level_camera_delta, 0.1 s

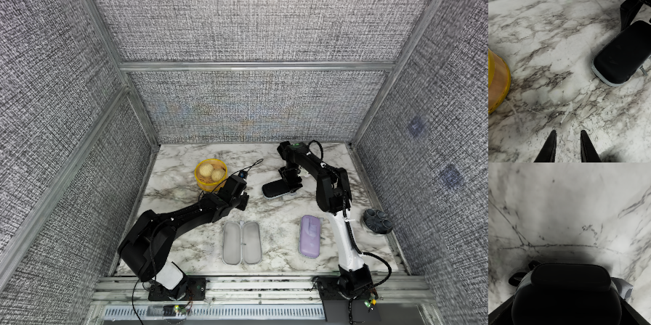R 215 876 571, 4 100 -4, 33 -5 -94, 81. L -17 787 462, 29 73 62, 91 -1 -42, 23. Camera 905, 0 77 63, 100 1 0

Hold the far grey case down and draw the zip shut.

R503478498505532499490 L566505511502475499499
